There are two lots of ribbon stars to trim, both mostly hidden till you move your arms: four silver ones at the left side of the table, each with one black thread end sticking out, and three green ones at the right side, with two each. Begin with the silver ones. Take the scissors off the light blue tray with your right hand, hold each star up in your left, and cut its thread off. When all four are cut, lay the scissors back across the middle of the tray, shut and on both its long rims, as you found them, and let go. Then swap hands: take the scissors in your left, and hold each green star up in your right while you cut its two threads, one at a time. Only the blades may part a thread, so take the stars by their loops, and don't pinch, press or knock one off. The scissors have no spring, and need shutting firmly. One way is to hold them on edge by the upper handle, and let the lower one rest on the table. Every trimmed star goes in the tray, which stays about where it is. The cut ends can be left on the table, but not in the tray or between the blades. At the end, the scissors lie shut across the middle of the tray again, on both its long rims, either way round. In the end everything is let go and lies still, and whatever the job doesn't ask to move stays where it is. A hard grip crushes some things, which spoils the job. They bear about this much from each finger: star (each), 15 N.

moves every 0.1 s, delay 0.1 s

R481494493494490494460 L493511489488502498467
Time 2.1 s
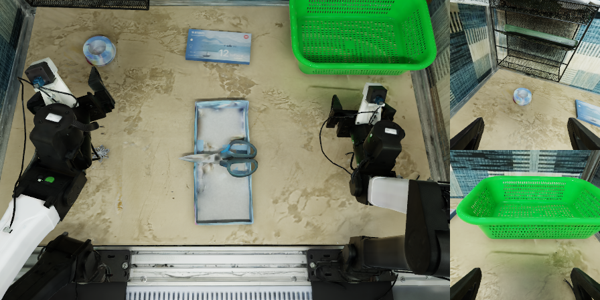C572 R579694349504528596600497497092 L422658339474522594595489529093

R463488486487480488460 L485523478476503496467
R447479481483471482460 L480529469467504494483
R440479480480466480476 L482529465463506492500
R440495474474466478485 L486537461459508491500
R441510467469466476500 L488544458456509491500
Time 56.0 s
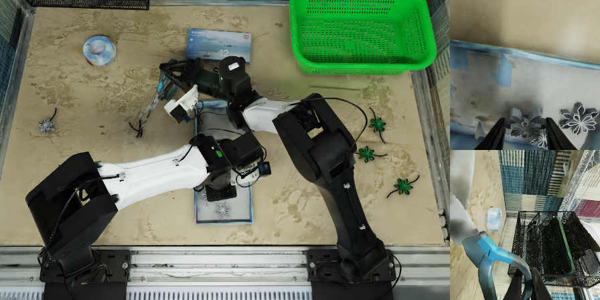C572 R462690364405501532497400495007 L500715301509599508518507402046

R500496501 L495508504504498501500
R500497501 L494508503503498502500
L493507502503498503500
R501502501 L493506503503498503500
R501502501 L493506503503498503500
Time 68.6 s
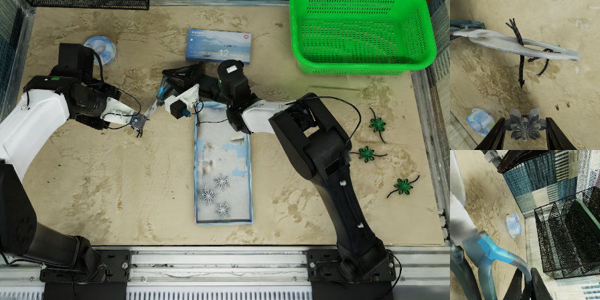C572 R462698364406507532505406534007 L433701343511594532464534413046

R513600479473500480494 L505504503498503498500
R513600479472500480494 L504503502498503498500
R513600479472500480494 L503502501
R513600479473500480494
R513600479473500480494
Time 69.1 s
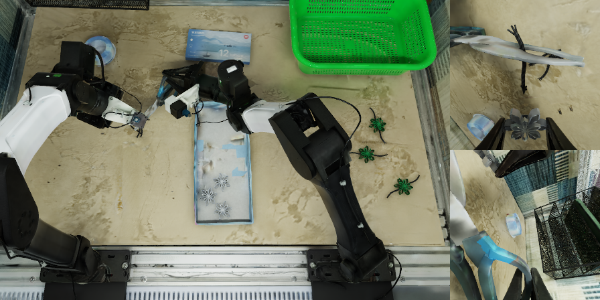C572 R462698364406507532505406534007 L434702344514594530461533414046

R513600479473500480494
R513600479473500480494
R513600479473500480494
R508575485480500485494 L491498473493495503500
R504550491487500490494 L484495446486491506500
R502533494492500494494 L481493426479488509500
R500516497497500497494 L481491415476486511500
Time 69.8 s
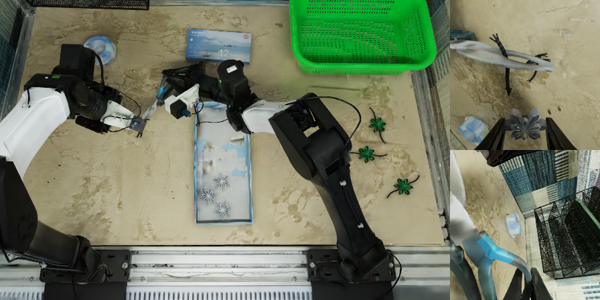C572 R462698364406507532505406534007 L432700332510598519465521409046

R500507498499500499494 L495495423477486509500
R499498498502500501494 L509500431480487508500
R499492499509499499494 L535502448486490505500
R499488499516499497494 L551502463493490503500
R499482499522499496494 L563502478498490501500
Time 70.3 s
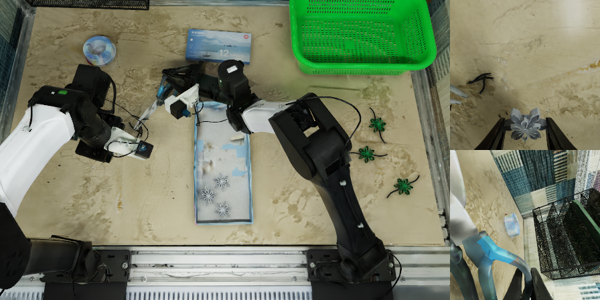C572 R462698364406505532505404529007 L442700314504600503470504405046

R499477499526499496494 L568503487501488500500
R499474499527499496494 L571503495502486500500
R499471499528499496494 L575503503504485499500
R499473499521500498494 L576502507505485499500
R499476499515500500494 L576501507506486499500
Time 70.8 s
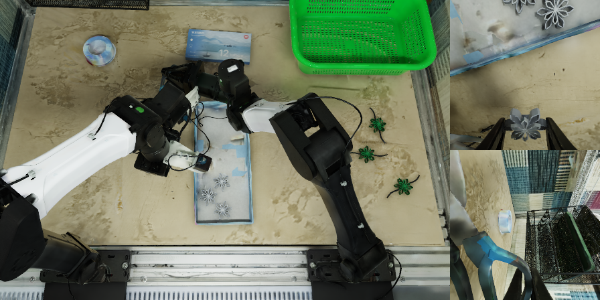C572 R462695364405504532497400504007 L474701310506600502474504404046

R499480499509500501494 L559507507505488499500
R499482499506500501494 L543514505504489500500
R499483499505500501494 L518525505503491501500
R499483498505500502494 L506533506503493502500
R499485498504500502494 L500535506504495502500
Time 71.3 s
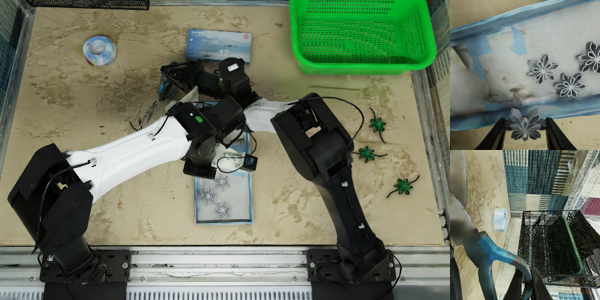C572 R462693365405502532497400498007 L492707310507600504482505402046

R499490498 L497536504503497502500
R499496499 L497528503503497502500
L498520504503498501500
R499501499 L498512504504498501500
R499499499 L496510503503498501500
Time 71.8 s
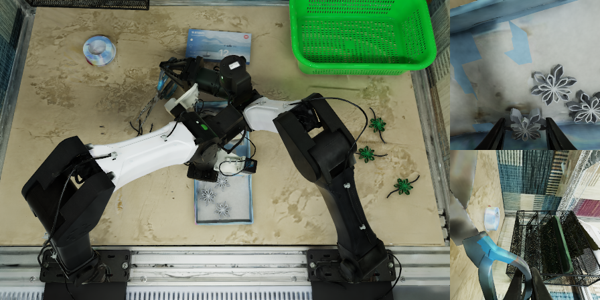C572 R462689365405500532498400495007 L493716311507600505483506402046

L494509501502498502500
L493508500502498503500
L493507500502498503500
L493507500501498503500
L493508499501498503500
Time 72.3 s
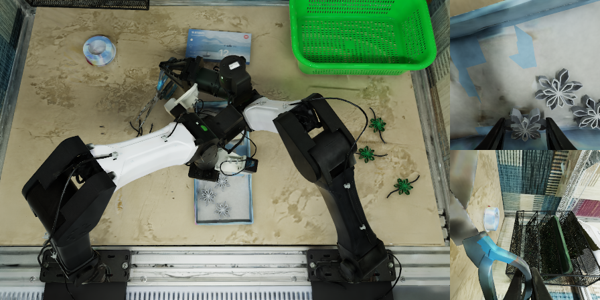C572 R462689364405500532499400495007 L492717311507600506484507402046

L494506499501499503500
L496504500
R500502500 L498501501
R500502500
R500502500
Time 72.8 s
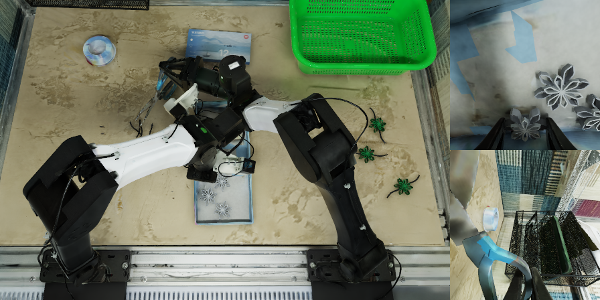C572 R462689364405500532499400495007 L491718311505600507484508402046

R500502500
R500502500
R500502500
hold
L500500499500500500510
L500500499500500500509
L500478499500500500506
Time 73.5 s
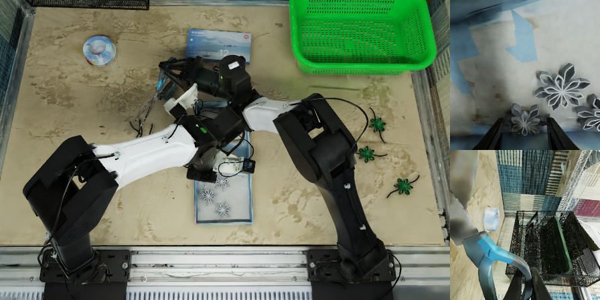C572 R462689364405500532498400495007 L491718311505600507484508402054

L501456500
L491445497500496499500
L480439494501493498500
R500510500488500502494 L456452484499486499500
R500519500476500504494 L437468477496481502500
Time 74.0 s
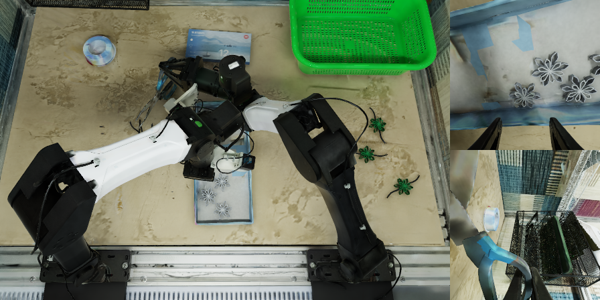C572 R462689364405500532499400499007 L485703309505600508491508401054

R500529498471500501494 L423482472494477504500
R500539497471501497494 L423487471493476504500
R497549493471509488494 L427486473495475502500
R494556490471517481494 L428485476496475501500
R494555482470525471494 L430486479497464500500
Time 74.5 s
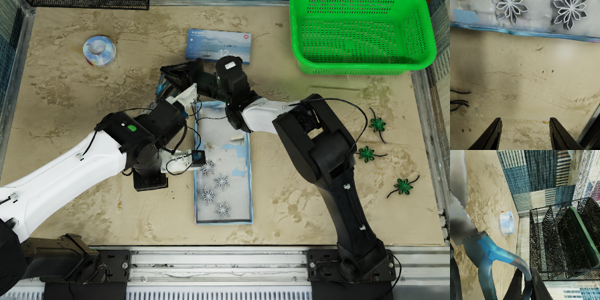C572 R461699362408516536495404529007 L455699301499600503521503402054

R497544478470531466494 L432487481497454499500
R509548474466534461494 L434488484498447499500
R519551475464537459494 L435489485498444499500
R528551477463537461494 L436489486498443498500
R535549476463536464494 L436490486499442498500
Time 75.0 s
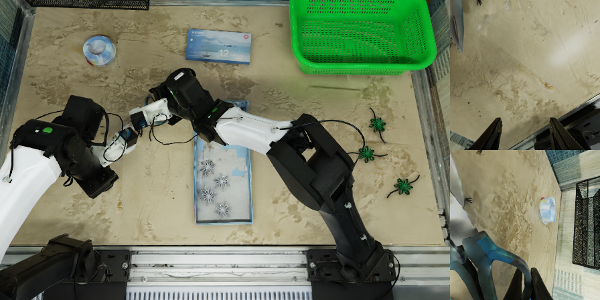C572 R455705352438560551479425563007 L425695297497600501579503439054

R534546475466533471494 L437490487499443498500
R531549473467530476494 L439488489500444498500
R528552470470524480494 L462489495502463498500
R522548469473519484494 L483490501502481499500
R516538469478514489494 L500492503502495499500
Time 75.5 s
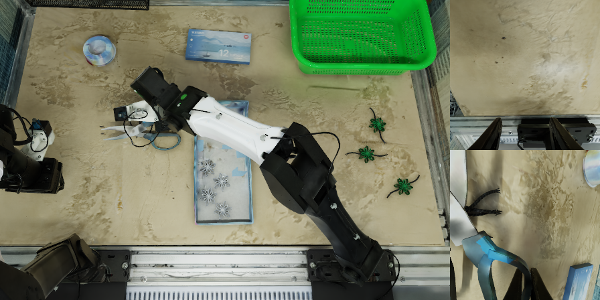C572 R460710344469586541491454588007 L402694291498600497600502500054

R508531470483511493494 L502493503502498499500
R505526469486509495494 L502492504503499499500
R501523469489507497494 L501492504
R505513466487504495494 L501493503
R511504464485503492494 L501496501
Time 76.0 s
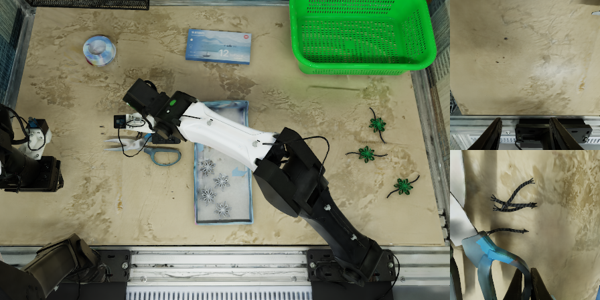C572 R462714332478592531499468595007 L403693292499600498600501501054

R519484466476503491494 L501498500
R521465470468505493494
R537471478471506495494
R561498478474506492494
R586527479478506487494
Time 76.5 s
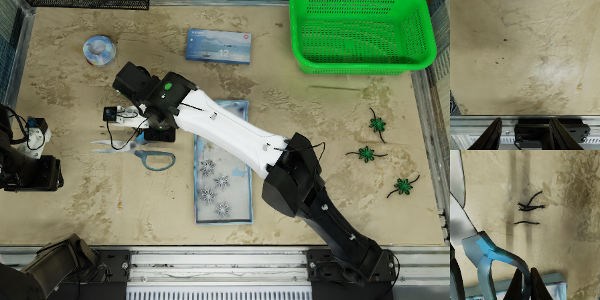C572 R468700326479597513503487599007 L403692292499600499600501501054

R583521485485505492494
R570507495494504500494
R560499502499502505494
R558500505500502506494
R559505505499501505494
